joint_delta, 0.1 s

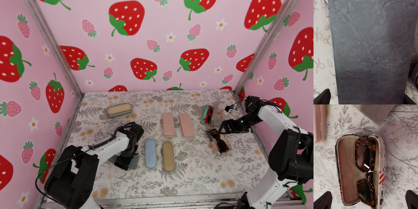R joints -14 107 84 -65 -21 -25, 358 -336 99, 13 35 -93, 19 -93 -32, 93. L joints -28 99 59 -54 -10 -97, 250 206 29, 3 18 -98, 93 -36 -4, 84. Camera -43 74 805, 65 -4 -76, -4 -100 2

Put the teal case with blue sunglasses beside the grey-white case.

R500500500500500500501 L500516490540500496501
